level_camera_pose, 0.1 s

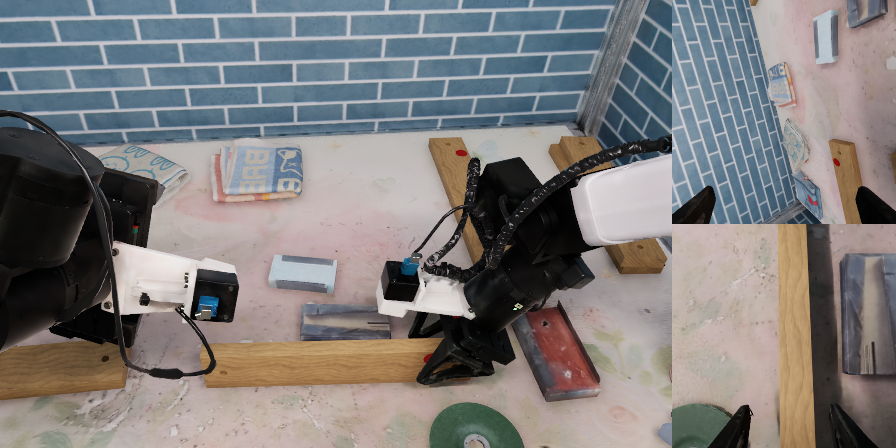R 110 513 369, -56 83 -4, -5 2 100, 54. L -158 343 359, 20 51 84, -18 86 -48, 93. Camera 561, 2 66 75, 100 -3 0
R527628342444583496495502600054 L460586340520551584482586452093

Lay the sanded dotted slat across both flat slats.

R527632344443582498495499600054
